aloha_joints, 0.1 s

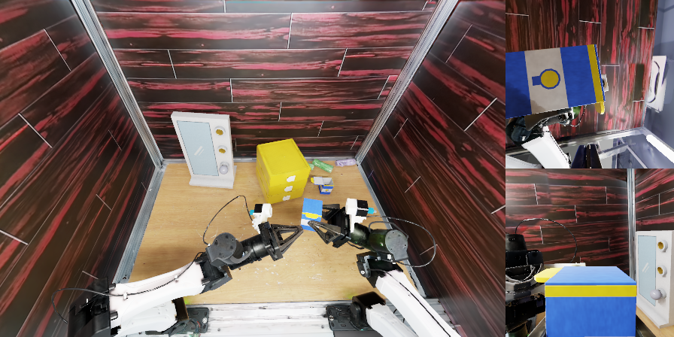R joints 11 46 25 49 -57 29, 202 -118 364, 31 92 25, 95 -29 -9, 49. L joints -64 66 41 41 10 -97, 151 -62 381, 27 -93 26, 0 27 96, 0. Camera -76 60 882, 66 -2 -75, -2 -100 1
[-1.112, 1.160, 0.709, 0.721, 0.168, -1.685, 0.00, 0.194, 0.805, 0.440, 0.859, -0.994, 0.515, 0.56]

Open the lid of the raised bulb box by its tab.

[-1.120, 1.173, 0.712, 0.753, 0.170, -1.689, 0.00, 0.194, 0.791, 0.459, 0.891, -1.015, 0.531, 0.53]
